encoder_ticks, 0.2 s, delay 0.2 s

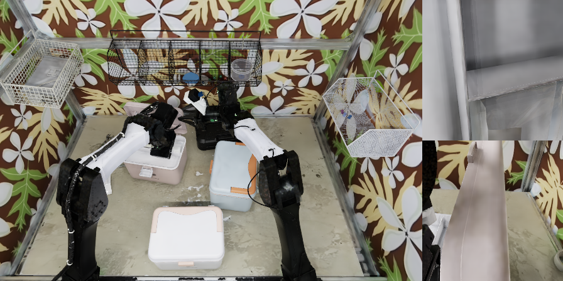R joints 19 132 118 -9 -57 -27, 515 44 247, 17 96 -22, 98 -14 13, 38. L joints -26 120 108 -56 -6 -105, 450 105 128, 36 -5 -93, 92 -18 36, 46. Camera -106 -59 876, 63 0 -78, 0 -100 0
2270,3552,3396,1948,1401,1740,38,1747,3417,3278,1406,1977,853,46

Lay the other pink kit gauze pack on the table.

2270,3552,3396,1948,1401,1740,38,1744,3363,3213,1427,1987,845,47
